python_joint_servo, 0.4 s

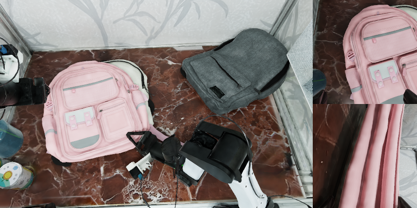R joints 52 126 32 83 -8 -91, 260 61 50, 51 84 -20, 10 17 98, 73. L joints 5 77 86 -64 2 2, 329 325 284, 56 2 -83, 4 -100 0, 89. Camera -7 -26 789, 48 0 -87, -4 -100 -2
right.servo_j([0.900, 2.191, 0.553, 1.449, -0.132, -1.595])
right.gripper.move(0.073)
left.servo_j([0.080, 1.349, 1.496, -1.118, 0.030, 0.026])
left.gripper.move(0.089)

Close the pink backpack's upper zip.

right.servo_j([0.869, 2.193, 0.584, 1.438, -0.173, -1.597])
right.gripper.move(0.032)
